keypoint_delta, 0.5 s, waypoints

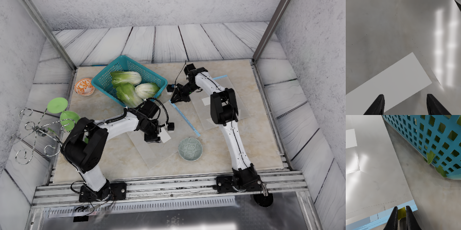R 2 892 557, -69 69 -21, -27 1 96, 13. L -69 884 340, 39 92 -1, 5 -3 -100, 51. Camera 912, 0 89 46, 100 0 0

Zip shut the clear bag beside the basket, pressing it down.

R503496501495498513502497489 L492527491482504495481509486
